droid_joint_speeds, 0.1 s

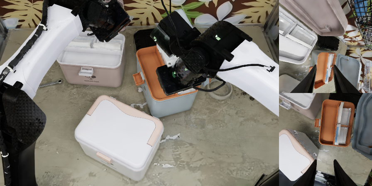R joints 42 92 97 -74 9 20, 276 -81 245, 35 11 -93, 34 -94 1, 43. L joints -27 117 122 -55 4 -60, 470 53 262, 53 -35 -77, 33 -75 57, 42. Camera -98 16 789, 54 -2 -84, -3 -100 0

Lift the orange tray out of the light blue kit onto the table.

[-0.02, 0.31, 0.20, 0.05, 0.00, 0.09, 0.55, 0.05, 0.01, -0.01, -0.05, -0.07, -0.18, 0.56]
